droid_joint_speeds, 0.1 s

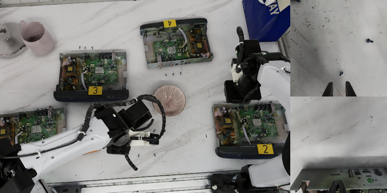R joints -1 96 60 -57 1 3, 269 -314 51, -6 -3 -100, -7 -100 3, 4. L joints -56 98 58 -49 0 42, 160 66 38, 0 -1 -100, -99 14 -1, 18. Camera 39 -1 833, 32 -2 -95, -7 -100 0

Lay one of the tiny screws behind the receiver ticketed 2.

[0.00, 0.00, 0.00, 0.00, 0.00, -0.01, 1.00, 0.00, 0.01, 0.03, -0.03, 0.01, 0.02, 0.80]
